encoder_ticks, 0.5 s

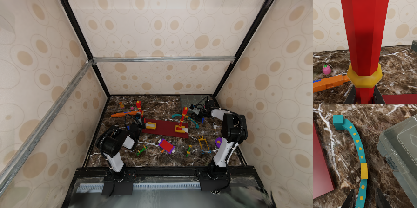R joints -5 112 70 -25 -34 -58, 433 -257 63, 39 52 -76, 84 -53 6, 25. L joints -23 99 19 76 -13 -1, 383 174 135, 98 -19 -10, -19 -98 0, 18. Camera -126 71 897, 65 -2 -76, -2 -100 0
1994,3321,2848,1760,1666,1387,25,1788,3179,2266,2907,1901,2034,18

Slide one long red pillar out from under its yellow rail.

1994,3321,2848,1760,1666,1387,26,1758,3191,2269,2856,1813,2020,5
